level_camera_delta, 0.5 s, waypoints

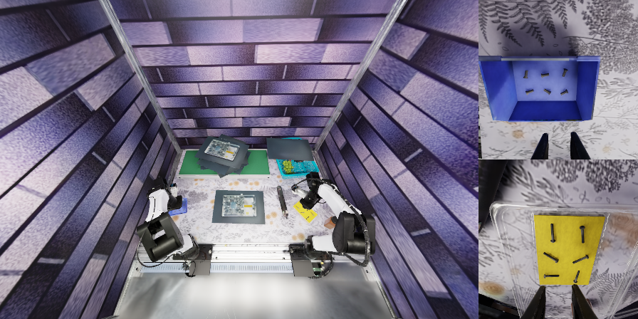R 377 837 319, 4 100 -2, 78 -2 62, 26. L -376 830 313, -2 99 10, 98 0 19, 21. Camera 920, -1 78 63, 100 2 0

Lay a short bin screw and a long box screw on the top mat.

R494499509502497504501 L500500500500500500499
